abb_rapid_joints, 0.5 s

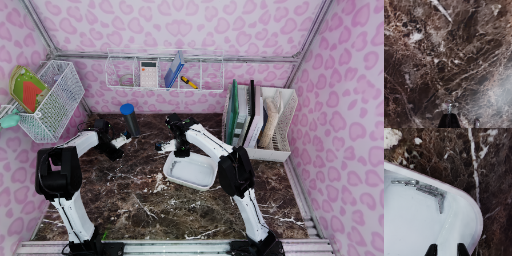R joints 37 129 117 -65 -2 -57, 386 0 95, 14 16 -98, 98 8 16, 18. L joints 4 114 79 -43 12 44, 409 302 38, 20 -19 -96, -65 -76 1, 3. Camera -107 -46 876, 64 -1 -77, -1 -100 1
T_ROB_R: MoveAbsJ [37.4,129.3,116.7,-65.1,-2.1,-57.1], vmax, fine, tool0;
T_ROB_R: g_MoveTo 18.2;
T_ROB_L: MoveAbsJ [3.8,113.5,78.6,-43.1,11.6,43.9], vmax, fine, tool0;
T_ROB_L: g_MoveTo 2.5;

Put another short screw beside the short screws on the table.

T_ROB_R: MoveAbsJ [37.4,132.0,110.0,-57.7,-2.6,-50.7], vmax, fine, tool0;
T_ROB_R: g_MoveTo 18.6;
T_ROB_L: MoveAbsJ [3.8,114.4,77.4,-40.9,11.7,43.9], vmax, fine, tool0;
T_ROB_L: g_MoveTo 0.0;
